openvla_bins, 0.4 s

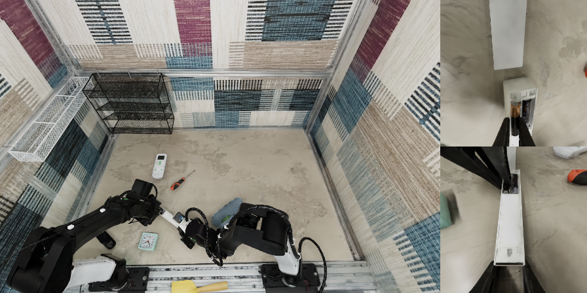R -157 335 863, -69 -1 73, 56 -65 52, 28. L -265 280 885, 21 37 91, 51 -83 22, 11. Camera 890, -1 -64 -77

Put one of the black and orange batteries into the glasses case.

128 128 128 128 128 128 29 127 130 128 144 137 121 10
